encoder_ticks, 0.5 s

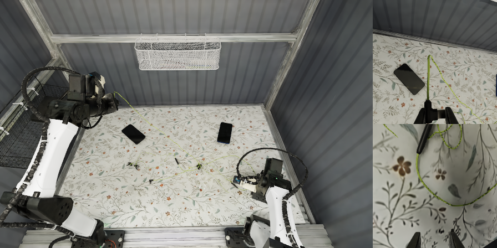R joints -22 52 29 -48 -2 -90, 176 -364 58, 31 -7 -95, 89 -34 31, 29. L joints -10 91 110 -58 1 -20, 416 225 368, 76 -16 -63, 3 -96 28, 19. Camera -121 -57 882, 64 0 -77, -2 -100 -1
1800,2643,2383,1498,2023,1021,29,1930,3081,3302,1387,2058,1816,19

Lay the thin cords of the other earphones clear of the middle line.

2037,2739,2576,1335,2040,1322,30,1931,3078,3302,1385,2061,1817,16
